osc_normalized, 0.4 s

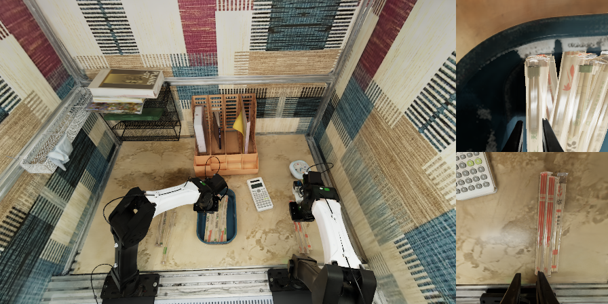R 195 -335 126, 14 0 -99, 0 -100 0, 19. L 283 28 29, 17 0 -99, -6 -100 -1, 19. Camera -112 -59 915, 63 -1 -77, -3 -100 -1

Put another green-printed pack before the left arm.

[0.014, 0.060, -0.004, -0.002, -0.001, -0.007, -0.28, 0.003, 0.003, -0.001, 0.008, 0.003, 0.002, 1.00]
